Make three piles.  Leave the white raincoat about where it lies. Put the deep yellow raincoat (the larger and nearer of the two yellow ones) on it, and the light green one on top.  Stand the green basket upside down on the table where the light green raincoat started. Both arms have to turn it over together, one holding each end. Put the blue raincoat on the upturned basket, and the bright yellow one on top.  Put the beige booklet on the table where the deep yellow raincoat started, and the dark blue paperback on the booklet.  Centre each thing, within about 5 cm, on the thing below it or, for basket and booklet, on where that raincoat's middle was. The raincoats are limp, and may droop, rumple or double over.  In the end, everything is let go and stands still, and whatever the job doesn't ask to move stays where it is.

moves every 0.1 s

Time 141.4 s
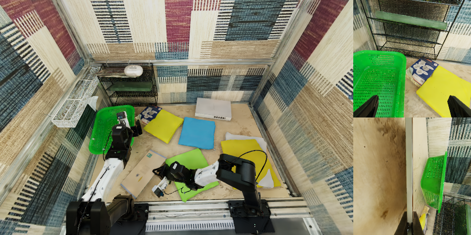C550 R465705326413540529465408519005 L435660379491528596599491512091

R452489516500494508495
R458493519501496506495
R462497519501498505495
R476511512500500499495
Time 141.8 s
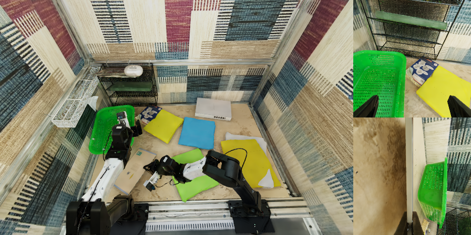C550 R450709332409536521467407518005 L435660379491528596599491512091

R488525506497502494495
R500528500492503486518
R508533496488504479518
R513531494485504474520
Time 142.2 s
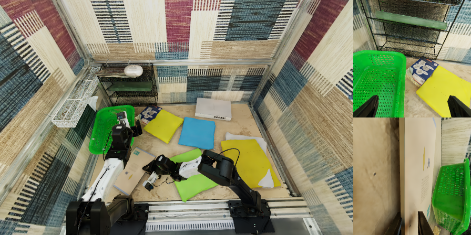C550 R448718333414548518456413521022 L435660379491528596599491512091

R500500500500500500508
R500500500500500500505
R504502498
R502501498
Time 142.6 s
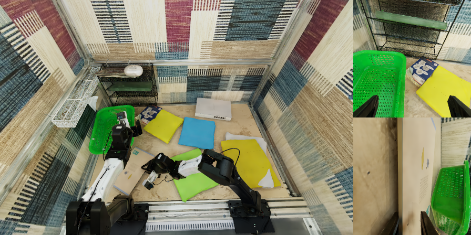C550 R448717334414548515455413521028 L435660379491528596599491512091

R502501499
R502501499
R502501499500503500500
R502501499500503500500
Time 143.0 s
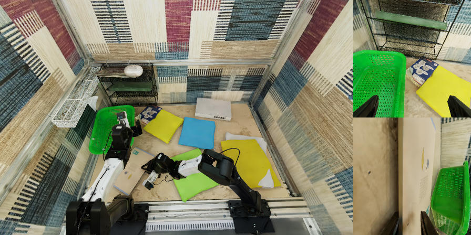C550 R448717334414548515455413520028 L435660379491528596599491512091

R502501499500503500500
R502501500500503500500
R502501501499503500500
R501501501
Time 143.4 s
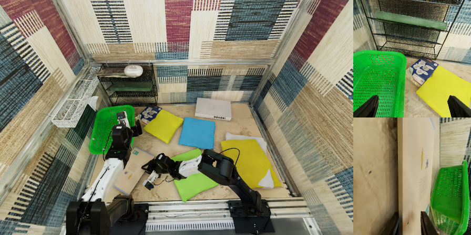C550 R448717334413547516456412520028 L435660379491528596599491512091

R501501501
R501501501
hold
hold
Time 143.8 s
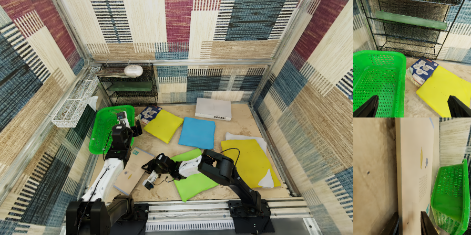C550 R448717334413547516457412522028 L435660379491528596599491512091

hold
R501501501
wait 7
R506507498496503491500
R511513496491506484500
R513512495489506480505
R516511492488504478505
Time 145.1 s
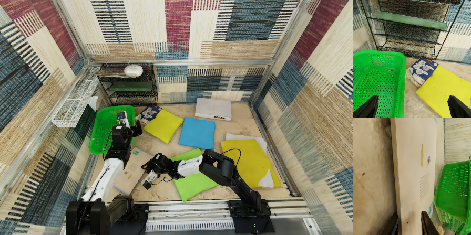C550 R448717334418554518452417528031 L435660379491528596599491512091

R518509490488502479506
R519506488489501481500
R518504487491500484500
R516501487492499488500
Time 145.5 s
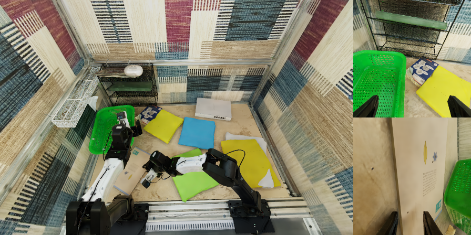C550 R451717333426566516442427535035 L435660379491528596599491512091

R511500488494498491500
R508500489495498494500
R505500490496498496500
R505499491497497497500
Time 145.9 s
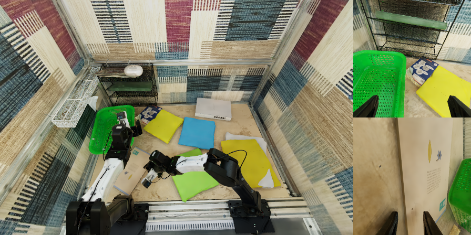C550 R452717333429569515440429537035 L435660379491528596599491512091

R504499491497497497500
R504499491497497497500
R503499492498497497500
R501499492498497499500
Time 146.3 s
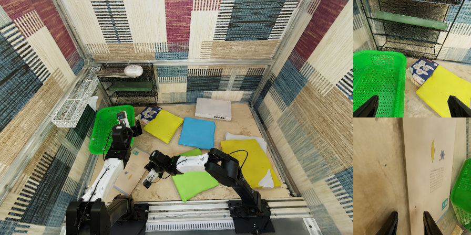C550 R454717332431571514438432538035 L435660379491528596599491512091

R500499493
R498499494
R498499495
R498499496
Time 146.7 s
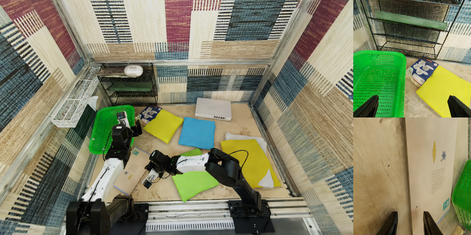C550 R454717332432572513437433539035 L435660379491528596599491512091

R498499496
R498499497
R497499497
R498499498
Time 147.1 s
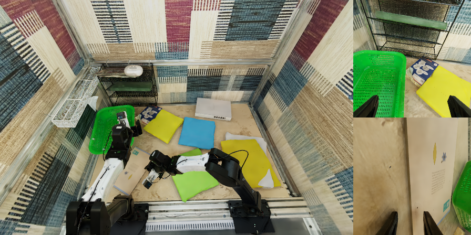C550 R454717331431572512437433538035 L435660379491528596599491512091

R498499498
R498499499
R498499499
R497499499
R498499499
R498499499
R498499499
R498499500
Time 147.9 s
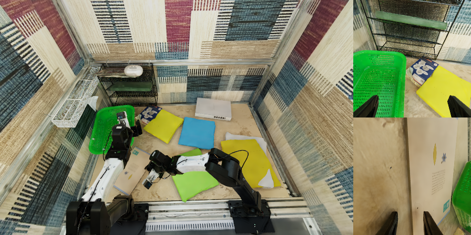C550 R454717331431572512437433538035 L435660379491528596599491512091

R498499499
R515493499493496496505
R533487498485491491505
R557478506474503488506
R571469517467517487500
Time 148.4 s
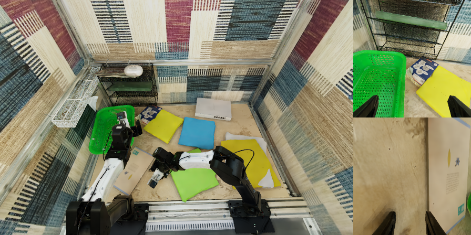C550 R461717327437578497429444542041 L435660379491528596599491512091

R575465523464532487500
R568461521465540489500
R558459518467544491500
R552458518470547492500
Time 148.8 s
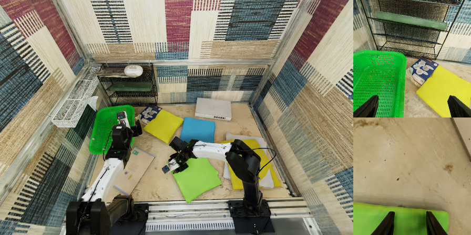C550 R493714330455587480446491584042 L435660379491528596599491512091

R549459519471549492505
R548460520473550492505
R547461524475552493505
R547463524477552492500
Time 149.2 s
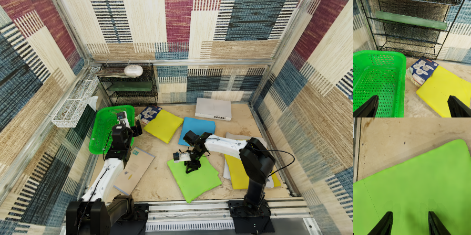C550 R513709330460587471494530595048 L435660379491528596599491512091

R547465524478552492500
R547467525479552492500
R547470526482552493500
R547472527484551492500
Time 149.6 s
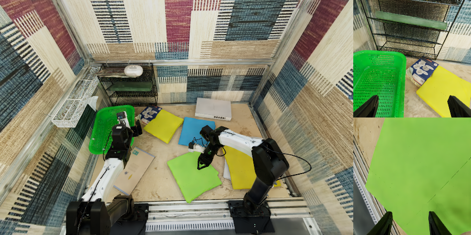C550 R532704331458584465547552571049 L435660379491528596599491512091

R541474528488547494505
R537476529492542495505
R528480528498533497500
R522482528502526498500
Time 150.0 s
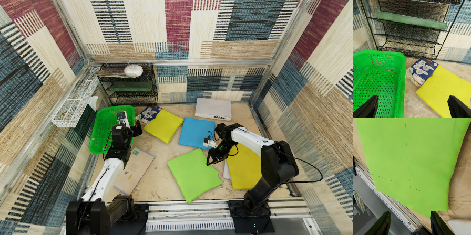C550 R546701333454582467575557534054 L435660379491528596599491512091

R511484527508517500500
R504486526511510502500
R499487525513505503500
R498487526514503503500
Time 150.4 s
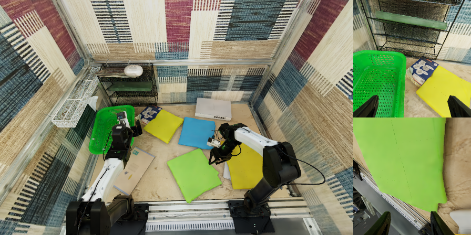C550 R548700333452581467579556525054 L435660379491528596599491512091

R498487527515503503500
R498488527515502503500
R498489527515502503500
R498492524513501502500
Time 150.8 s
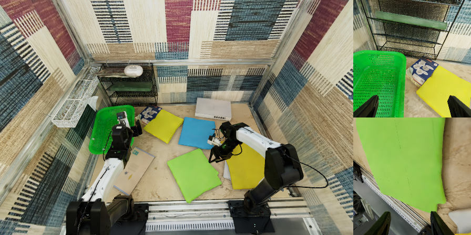C550 R548699335451582471578556526054 L435660379491528596599491512091

R498495519510501501500
R499499512506500500500
R500501506503500499500
R501501503
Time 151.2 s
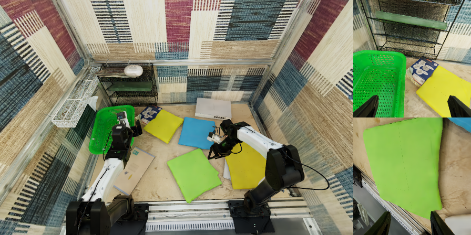C550 R547697339449583479578555530054 L435660379491528596599491512091

R502501501
hold
hold
hold
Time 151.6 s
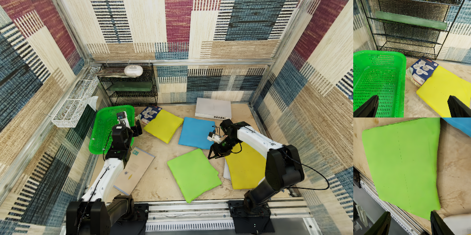C550 R548697340450584479578554531054 L435660379491528596599491512091

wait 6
R503519503500497503500
R506538508500494506500
R504545506500494506500
R499544500499494505500
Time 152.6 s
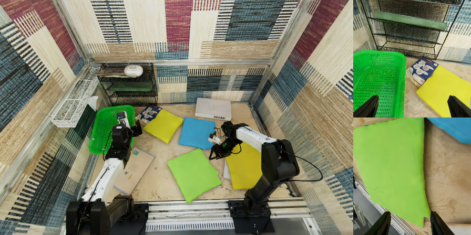C550 R551706342449583477577556531054 L435660379491528596599491512091

R493532498501495505500
R490526499503496505500
R491526496500497504500
R491527491498498503500
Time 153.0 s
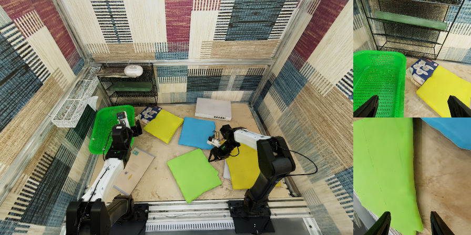C550 R550714342449583477576556533054 L435660379491528596599491512091

R490522491498498503489
R490516491498499503489
R489512492498499503486
R489511492498500503492
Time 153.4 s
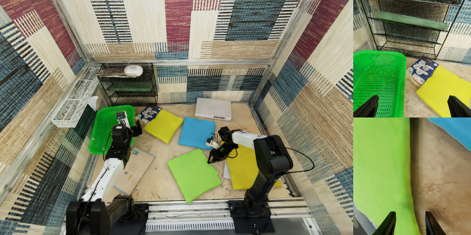C550 R549717342449583477575556535038 L435660379491528596599491512091

R490512489497499503487
R490512487496499503491
R494511489496500502468
R497511491495501502472
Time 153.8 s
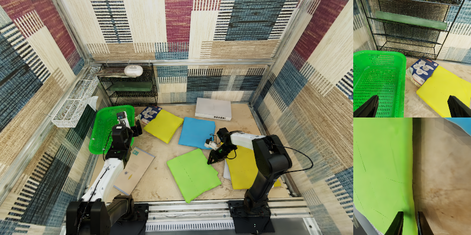C550 R547718341447582476574558535020 L435660379491528596599491512091

R498509491495501501480
R498509490495501499482
R497506489496500499482
R495503489497499498483
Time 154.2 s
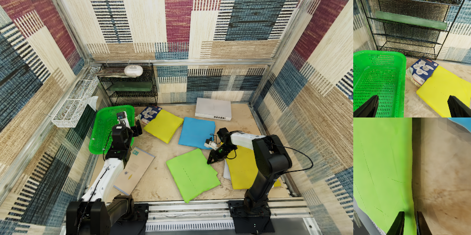C550 R546718340446581476573559534018 L435660379491528596599491512091

R495504490497499498490
R496504490498499498490
R498505491
R499505492
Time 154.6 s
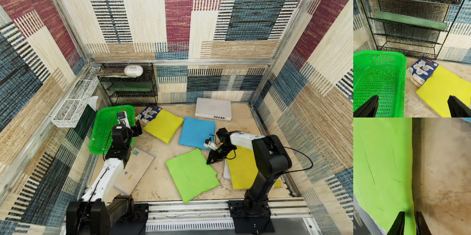C550 R545717340445580476573560533017 L435660379491528596599491512091

R500505492
R500505492
R500505492
R501506493
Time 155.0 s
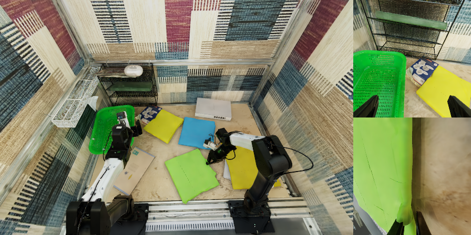C550 R544717339445580476573560534017 L435660379491528596599491512091

R502505494
R503504495
R503504495
R503504496
R503504496
R503503496
R503503496
R503503496
R503503496
R503503496
R503503496
R503503496
R504498492496499498490
R505492488494499497490
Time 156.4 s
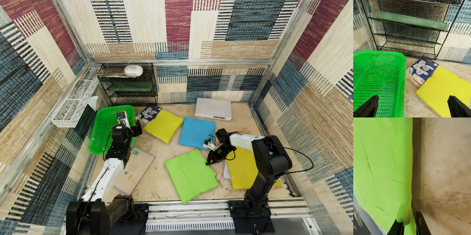C550 R544718339445580476573560533017 L435660379491528596599491512091

R506480485493499498490
R506469483492498498490
R505451487492498501490
R501436495494499506490
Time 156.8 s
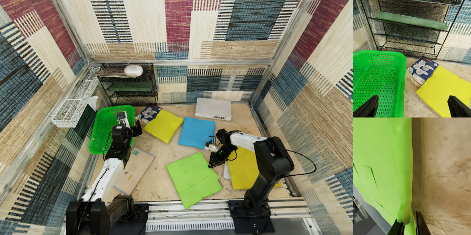C550 R547712333451581467576558530016 L435660379491528596599491512091

R497421502496500513490
R497413503496502517490
R499409508495506520490
R499406513495511522490
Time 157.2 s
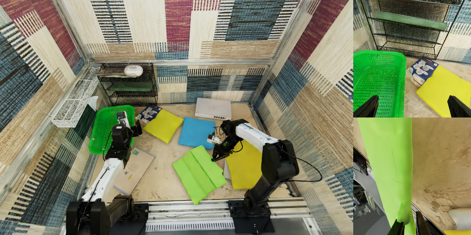C550 R549693336447577465572563528016 L435660379491528596599491512091

R503409519497518522490
R508412523500525522490
R516420524501532520490
R521425526502537519490
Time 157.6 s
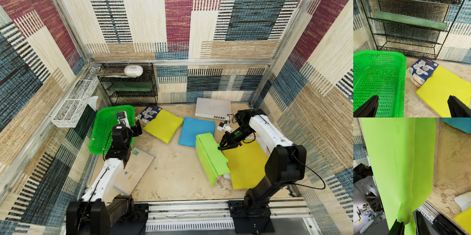C550 R556675344433572479571569512016 L435660379491528596599491512091

R527436534502541517490
R531445542503544515490
R534455545504546512490
R536459546507548510490
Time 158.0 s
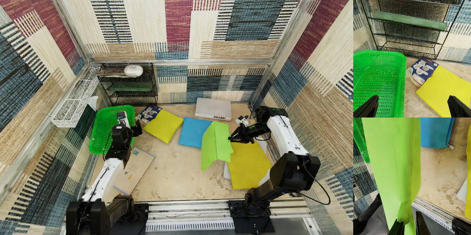C550 R569667353430571508568570479016 L435660379491528596599491512091

R537462544510549508490
R540465542511549506490
R542468543512548505490
R546469545513548503490
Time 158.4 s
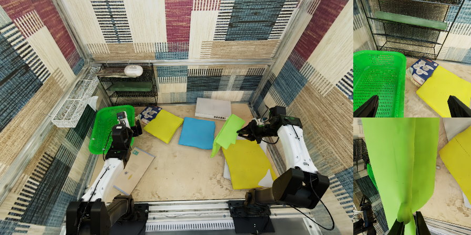C550 R579664359441572537554569452016 L435660379491528596599491512091

R545472544515545502490
R544473543517542500490
R537479539518534500490
R531484536518527499490
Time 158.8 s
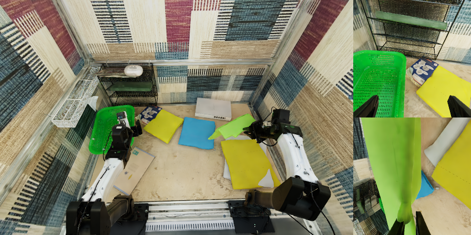C550 R591669367466574558530567433016 L435660379491528596599491512091

R522494525516517500490
R515501515515510500490
R511502498514503501490
R509500485514498500490
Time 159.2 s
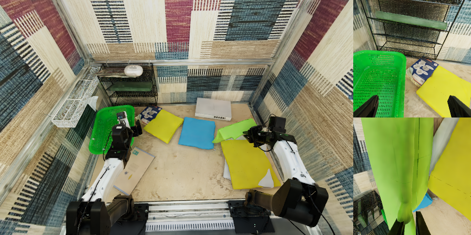C550 R594679365472573563522568430016 L435660379491528596599491512091

R511502465509496501490
R511499454509492500490
R512486449512490499490
R512480447515488497490
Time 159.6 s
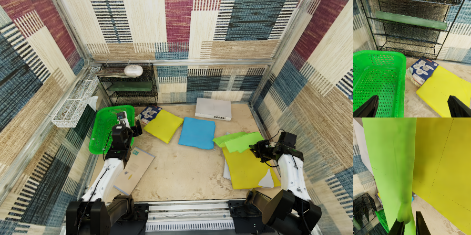C550 R601686347474575561520566427016 L435660379491528596599491512091

R515484448515488495490
R516492450514488493490
R518504455512490493490
R520512460511492492490
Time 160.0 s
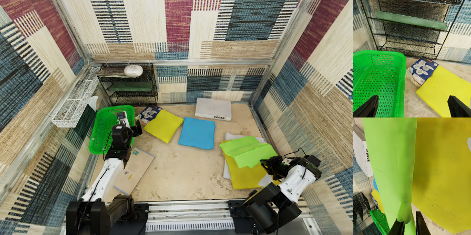C550 R610690327477576561521565427016 L435660379491528596599491512091

R516520468510493494490
R515524475510495495490
R512521485510496495490
R512518490510498495490
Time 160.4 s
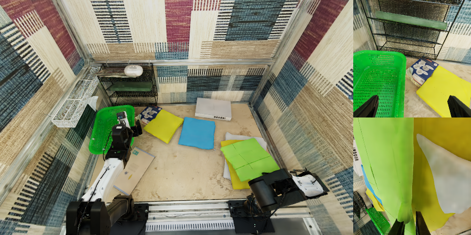C550 R612702316474575561518566427016 L435660379491528596599491512091

R512509497509499494490
R512504501509500494490
R512497505508500493490
R512494506508500494490
